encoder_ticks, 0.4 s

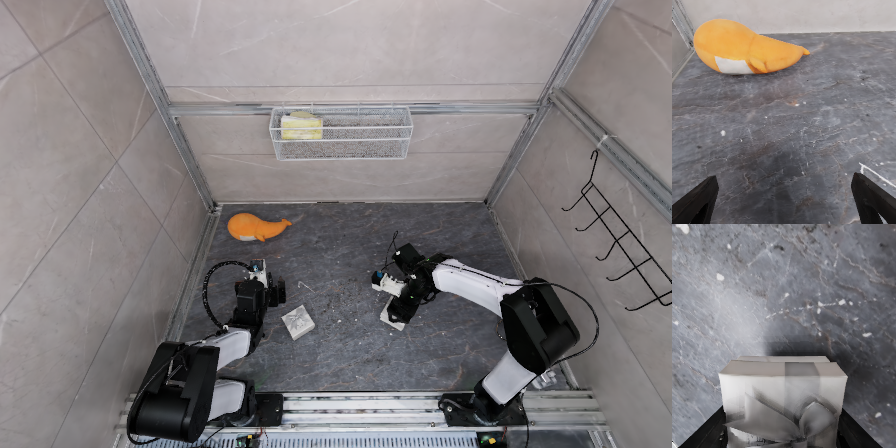R joints 30 97 59 -46 -13 -26, 250 -116 61, -2 24 -97, 84 -53 -15, 72. L joints -8 74 13 32 -9 -3, 333 289 89, 88 5 -48, 4 -100 -3, 95. Camera -122 67 901, 64 0 -76, 0 -100 0
2393,3147,2722,1521,1904,1752,72,1962,2885,2193,2411,1941,2018,95

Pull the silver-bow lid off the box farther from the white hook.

2341,3140,2759,1463,1805,1789,70,1851,2798,2184,2328,1945,2017,90
